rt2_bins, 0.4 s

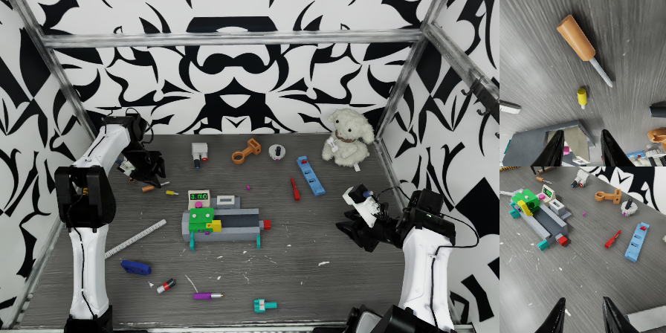R 244 -292 194, 56 58 -59, 73 -68 2, 36. L 469 244 78, -1 -30 -95, 96 -27 7, 33. Camera -130 -47 861, 64 -1 -77, -1 -100 0

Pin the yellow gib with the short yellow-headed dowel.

0 128 128 128 128 128 128 154 130 125 123 132 134 137 159
